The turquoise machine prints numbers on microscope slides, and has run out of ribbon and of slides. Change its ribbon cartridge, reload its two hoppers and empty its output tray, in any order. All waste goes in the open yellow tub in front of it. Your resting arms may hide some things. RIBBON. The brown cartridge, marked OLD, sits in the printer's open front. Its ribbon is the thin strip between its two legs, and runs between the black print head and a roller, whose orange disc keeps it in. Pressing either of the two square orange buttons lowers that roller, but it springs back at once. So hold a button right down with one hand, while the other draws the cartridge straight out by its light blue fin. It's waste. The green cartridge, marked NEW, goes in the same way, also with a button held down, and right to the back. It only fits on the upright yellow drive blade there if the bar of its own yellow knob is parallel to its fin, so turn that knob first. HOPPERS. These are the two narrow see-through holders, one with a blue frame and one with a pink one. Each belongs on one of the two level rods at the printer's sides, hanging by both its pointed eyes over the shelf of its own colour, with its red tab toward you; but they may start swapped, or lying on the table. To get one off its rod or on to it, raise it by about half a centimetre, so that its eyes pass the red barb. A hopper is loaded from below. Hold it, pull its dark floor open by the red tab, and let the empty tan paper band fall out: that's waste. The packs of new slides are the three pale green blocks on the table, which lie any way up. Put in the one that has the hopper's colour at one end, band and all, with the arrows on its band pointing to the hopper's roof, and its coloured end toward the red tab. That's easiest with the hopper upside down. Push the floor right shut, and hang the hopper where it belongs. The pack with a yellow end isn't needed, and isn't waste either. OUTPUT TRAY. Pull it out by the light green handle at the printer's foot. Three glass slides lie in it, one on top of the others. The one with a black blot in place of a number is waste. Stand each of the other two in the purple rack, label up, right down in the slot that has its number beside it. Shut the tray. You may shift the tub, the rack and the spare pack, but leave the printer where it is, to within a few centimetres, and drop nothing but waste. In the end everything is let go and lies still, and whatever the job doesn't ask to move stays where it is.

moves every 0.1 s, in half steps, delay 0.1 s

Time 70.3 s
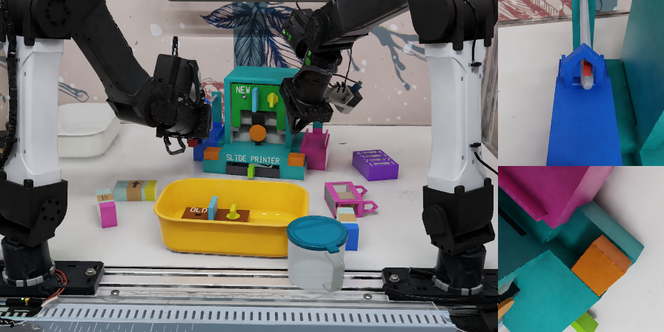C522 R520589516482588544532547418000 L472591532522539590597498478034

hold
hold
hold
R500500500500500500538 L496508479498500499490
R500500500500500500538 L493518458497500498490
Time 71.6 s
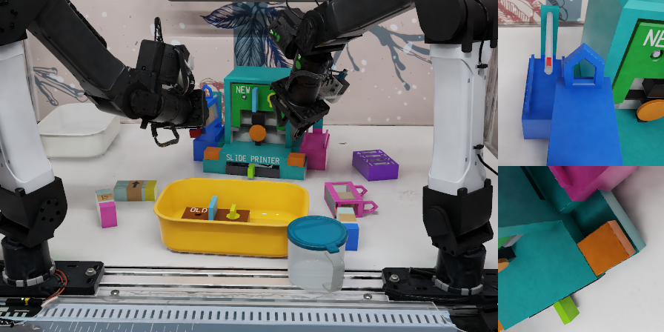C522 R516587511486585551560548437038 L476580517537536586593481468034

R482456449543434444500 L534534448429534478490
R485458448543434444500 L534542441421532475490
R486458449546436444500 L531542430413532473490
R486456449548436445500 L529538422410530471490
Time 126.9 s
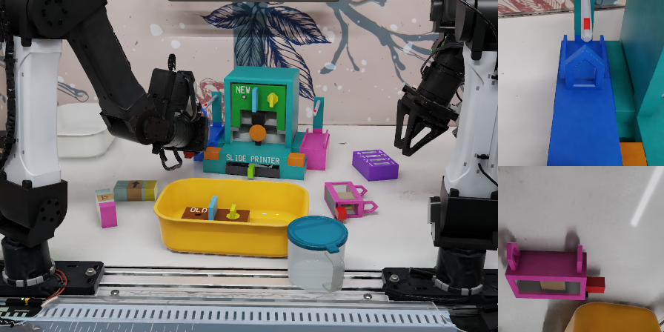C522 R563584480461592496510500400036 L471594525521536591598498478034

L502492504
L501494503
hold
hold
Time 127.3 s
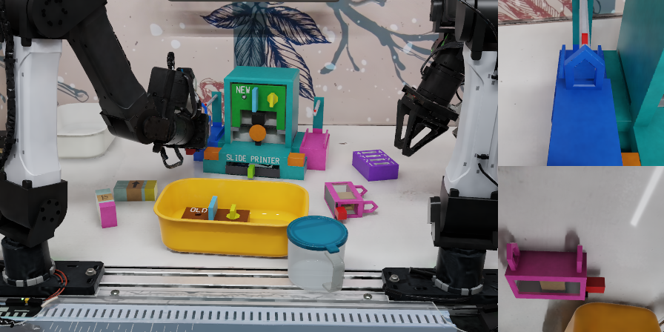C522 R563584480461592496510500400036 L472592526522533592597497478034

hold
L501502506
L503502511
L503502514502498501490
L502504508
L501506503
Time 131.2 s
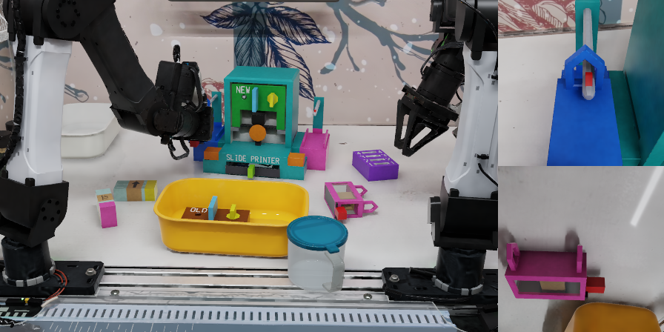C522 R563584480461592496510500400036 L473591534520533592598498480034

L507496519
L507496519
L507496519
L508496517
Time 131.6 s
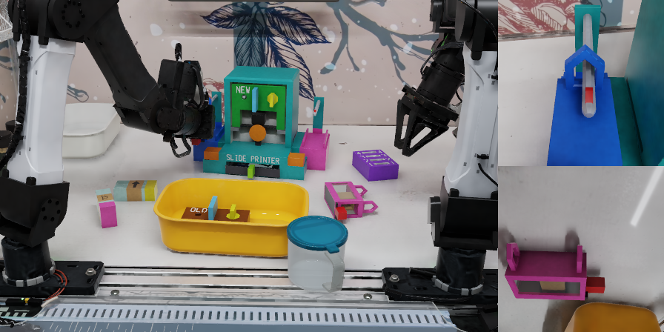C522 R563584480461592496510500400036 L474591537520533592598498480034

L507496519
L507496519
L507496516
L507496516
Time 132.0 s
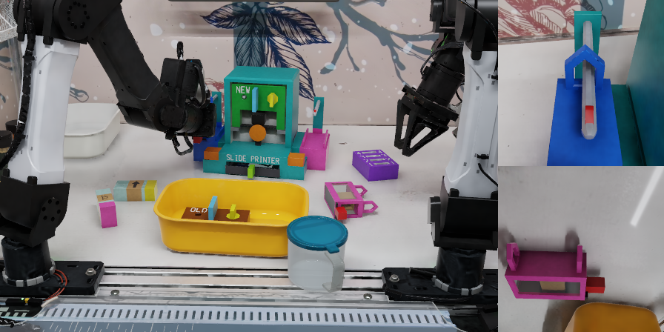C522 R563584480461592496510500400036 L474591540520533592598498480034

L508496517
L507496519
L507496519
L507496519
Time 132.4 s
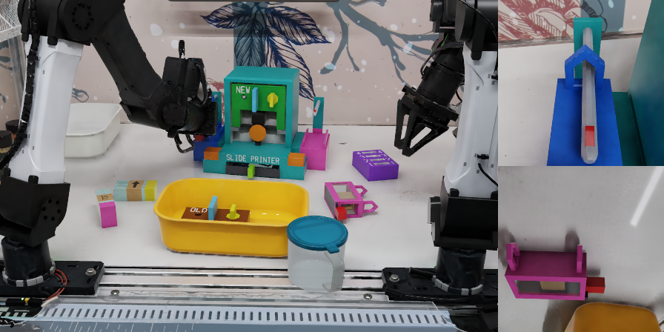C522 R563584480461592496510500400036 L475591543520533592598498480034

L507496519
L507496519
L508496517
L508494517
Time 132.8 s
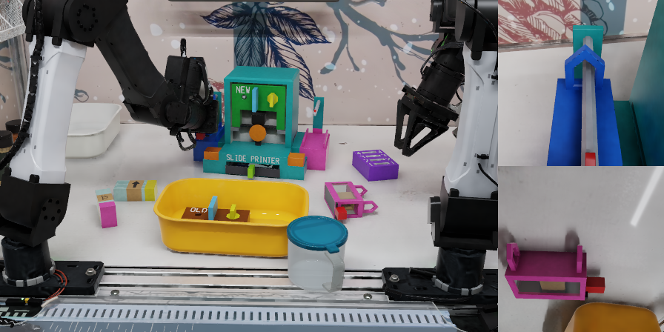C522 R563584480461592496510500400036 L475591546520533592598498480034

L507496516
L507496516
L508498517
L507500519
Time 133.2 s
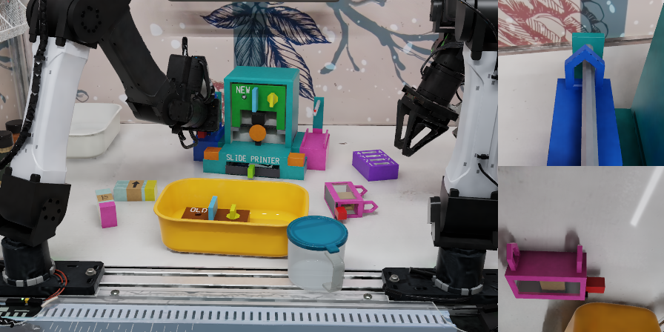C522 R563584480461592496510500400036 L476591548520533592598498480034

L507500519
L507502519
L506502513
L505508508
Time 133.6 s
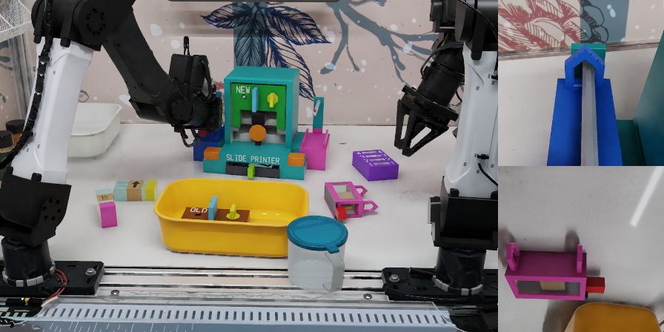C522 R563584480461592496510500400036 L476591551520532593598498480034

L503514502
L504518500
L504520500
L504512500
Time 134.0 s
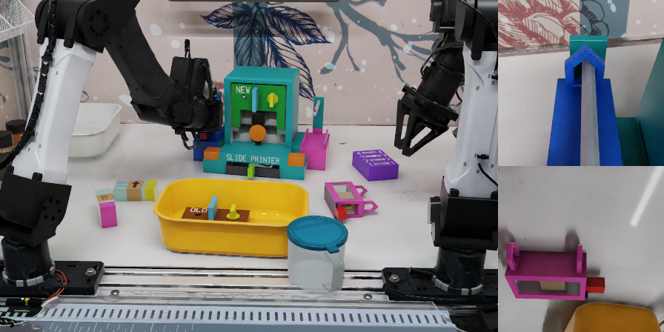C522 R563584480461592496510500400036 L477593552520533592598498480034

L503510499
L501510498
L501510498
L499508497
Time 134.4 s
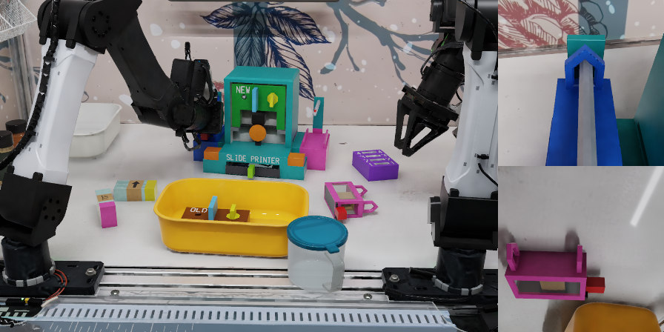C522 R563584480461592496510500400036 L477593552520532592598498479034

L499508497
L500508496
L500508496
L499508497
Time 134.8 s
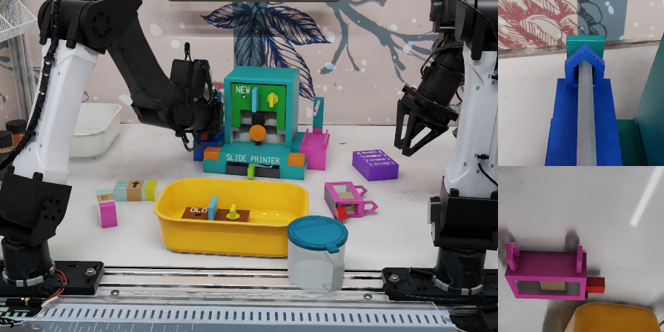C522 R563584480461592496510500400036 L477593552521532592598497479034

L500508496
L500508496
L500508496
L500508496
L500508496
L499508497
L499508497
L499506497
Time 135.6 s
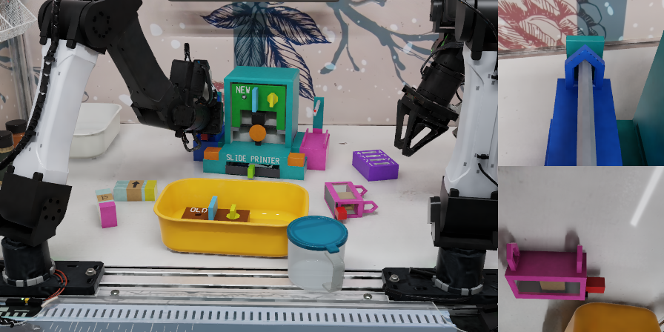C522 R563584480461592496510500400036 L477593552521532592598497479034

L499506497
L499506497
L499506497
L499506497
L499506497
L499506497
L499506497
L499506497
L499506497
L499506497497500501516
L499506497497500501516
L499506497497500501513
L498504499
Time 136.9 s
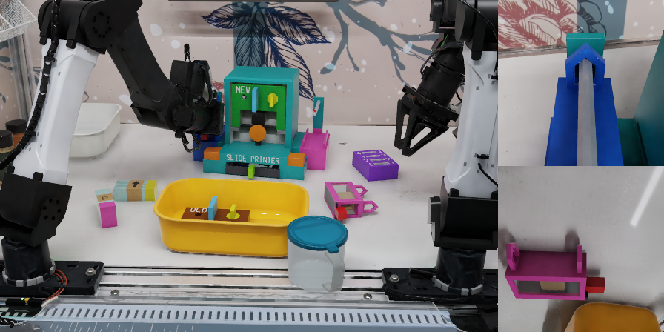C522 R563584480461592496510500400036 L477594552521532592598497479048

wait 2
L494496482501498498500
L489488468502494497500
L485482439502494497500
L484462427507494497500
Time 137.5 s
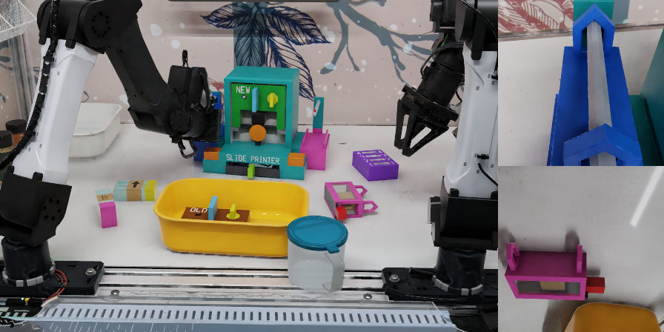C522 R563584480461592496510500400036 L475598548520536591598498480049

L491450422509500496500
L494452426509502496500
L497460456509502496500
L499468483509498496500
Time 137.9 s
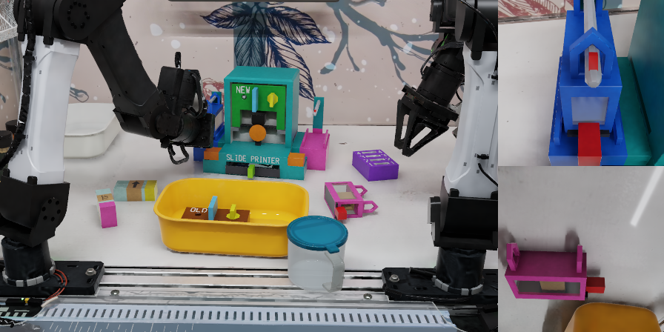C522 R563584480461592496510500400036 L473596535521537590598498478049

L502472501509498496500
L502476504507498497500
L503476502507498497500
L503478502507498497500
L503478502507498497500
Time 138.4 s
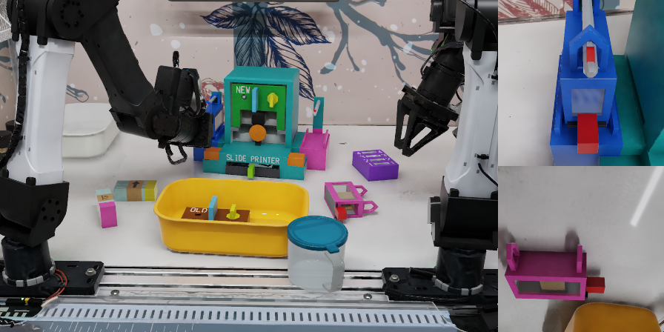C522 R563584480461592496510500400036 L473595534521536591598498478049

L503480502507498497500
L501484503
L501492503
hold
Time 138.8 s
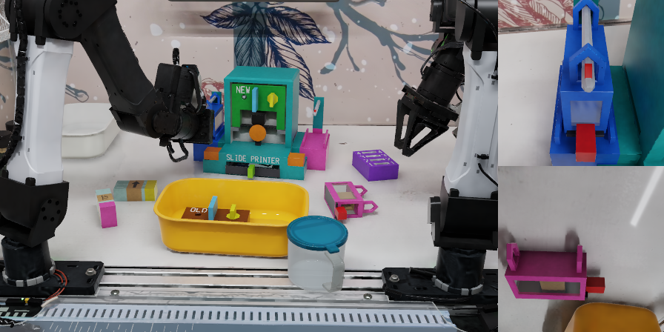C522 R563584480461592496510500400036 L473592534521533592598498479049

hold
hold
hold
R497508501500502500494 L474520484485518528540
R493516503500502500494 L450540467472536558540
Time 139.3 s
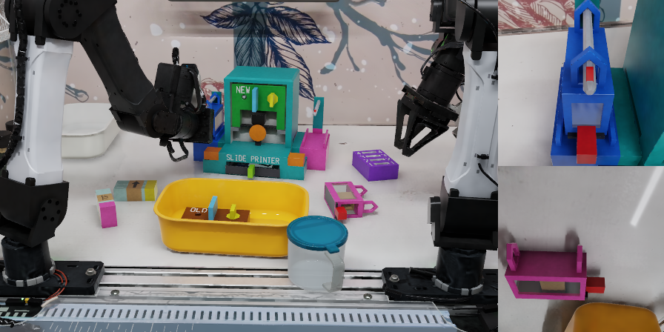C522 R563584480461592496510500400035 L473592534521533592598498479058

R493520503 L420536463469548577527
R492520505 L398536463469552589507
R491518506 L392550450464560593500
R490518505 L393564437460566595500
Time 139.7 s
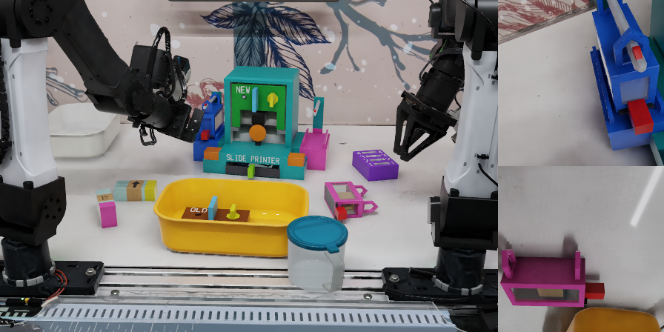C522 R563587479461592496509499400031 L459589532521546586590524465094

R490518505 L395566422457576593500
R490518505501504498500 L397562411457582589500
R490520505 L405562383453590577500
R490520505 L412562360450596563500
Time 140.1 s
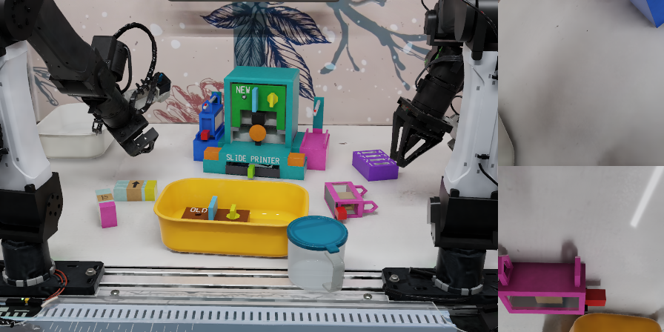C522 R561590479461592496509499400031 L439594524517568572560550438094

R490520505 L431548341453594539500
R490520505 L448538328454590518500
R490520505 L485534315450576486500
R490520505 L515538303446564462500
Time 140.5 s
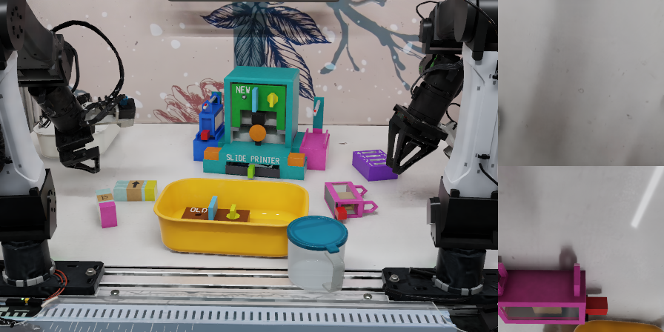C522 R560593479461592496508499400031 L422597506520583552524547415094

R491518504 L543534308443538437500
R491516504 L558522317445516422500
R493510503 L563504351450498418500
R495504504 L562486388458486420500
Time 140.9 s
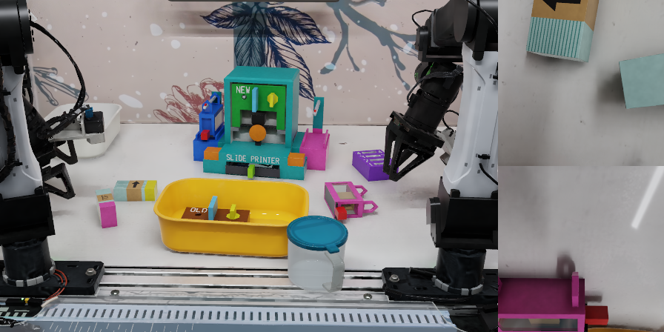C522 R559596479462592496508499400031 L420602483542586530520523405094

R497502505 L551482424467484435500
R498500503 L541486445473484448500
L537488459479490461500
L536490468484496469500
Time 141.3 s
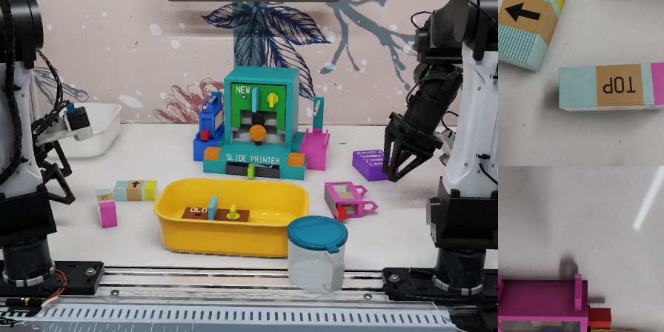C522 R559596479462592496508499400031 L422601475556579525532508406094

L537492471486498473500
L533492473488498474500
L533494473488498474500
L533494473487500476500
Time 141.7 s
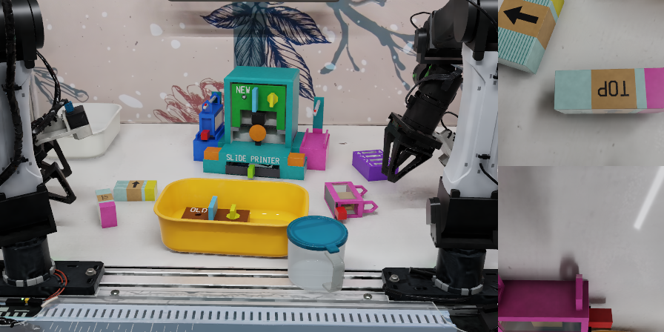C522 R558596479462592497507499400031 L423601475558577525533506406094

L529494476488500478500
L520492482491500485500
L513494487495500490500
L507496493496500495500
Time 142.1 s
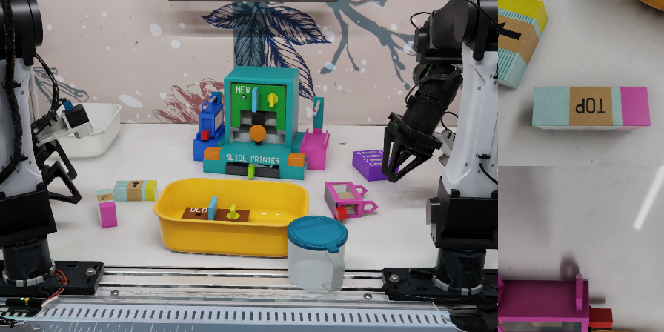C522 R558596479462592497507499400031 L426600472565573522533499406094

L502500497
hold
hold
hold
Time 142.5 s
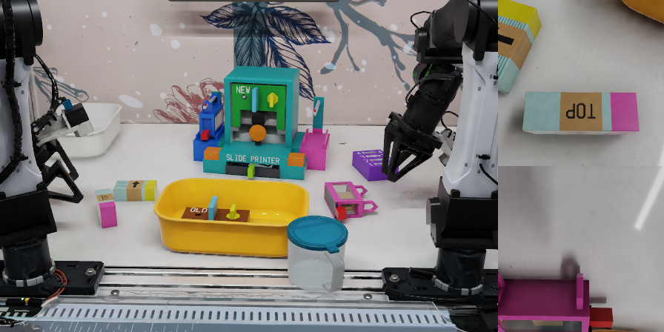C522 R558596479462592497507500400031 L427600471566572521533497406094

hold
R488524504 L525502525522500476500
R478546510502502501500 L552502549542502451500
R475552503501500503500 L565516540535500439500
R479544504499500502500 L560520528523500444500
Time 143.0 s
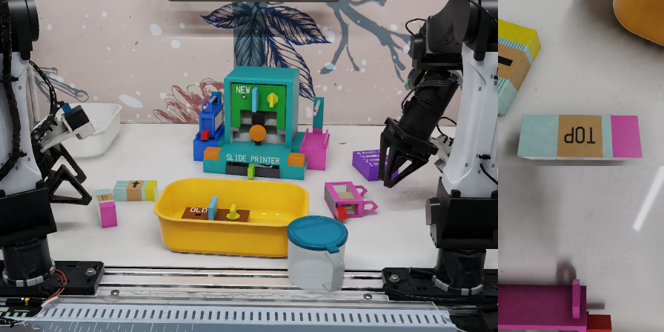C522 R556600478462592496509500400031 L431602473576560524533496406094

R487526506 L538506523518500467500
R492514509 L518496520517500484500
R489528510 L504510521520498498500
R482546510499504502500 L501532514518498502500
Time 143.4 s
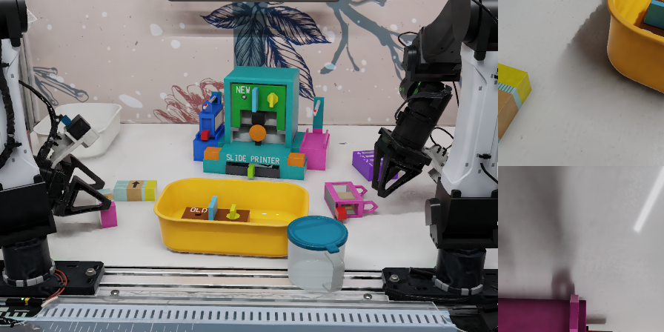C522 R555603478462592497509501400031 L438604474586544527533493406094

R476554504 L499544509511500502500
R477550503498502503500 L498544511509500501500
R486530508 L496528514508502502500
R491518511 L496516510506502501500
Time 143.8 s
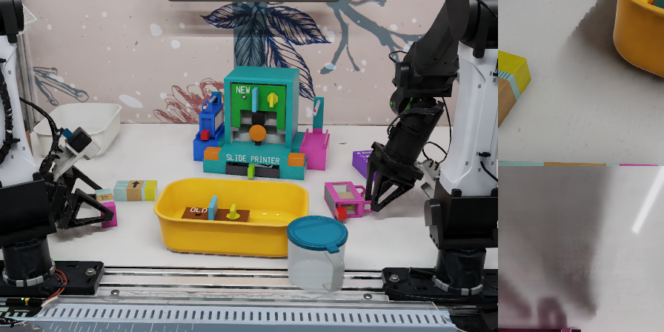C522 R552610477462592496509499400031 L438610475586542528533494406094

R494508510 L499508506506502501500
R494508506 L499504506506500501500
R494508501 L499502506506500501500
R496508500 L499500506
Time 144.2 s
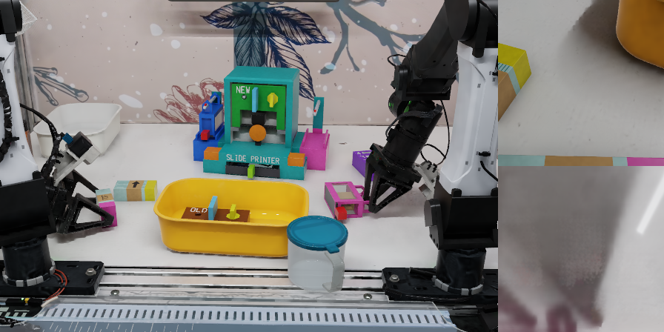C522 R551611478462592498509501400031 L438611475586542528533495406094

R496506500 L500500504
R498504499 L500500504
hold
hold
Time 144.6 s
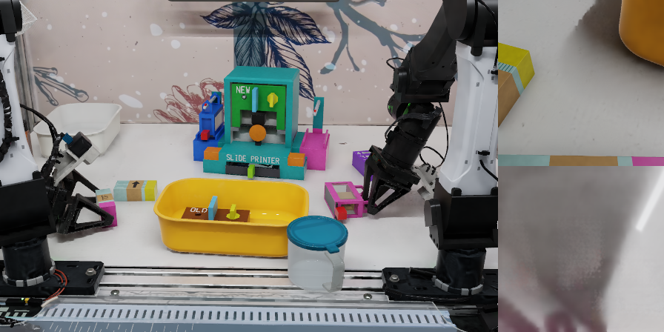C522 R551612478461592496508500400031 L438611476586542529533497406094

hold
hold
hold
hold
R500500500500498500470 L503500499500500500471
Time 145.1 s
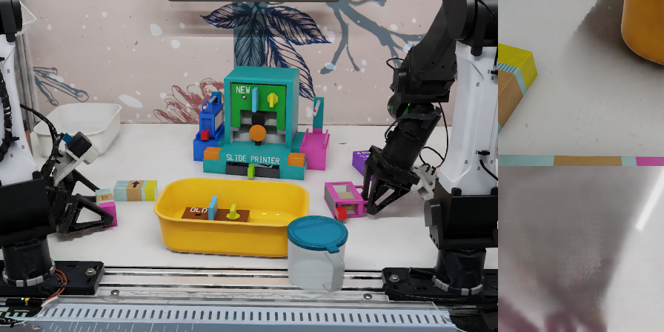C522 R551612478461592496508500400031 L437611476586542529533498406094

R500500500500498500470 L503500499500500500471
R500500500500498500488 L501500498500500500484
L500500500499500502490
L500500500499500502490
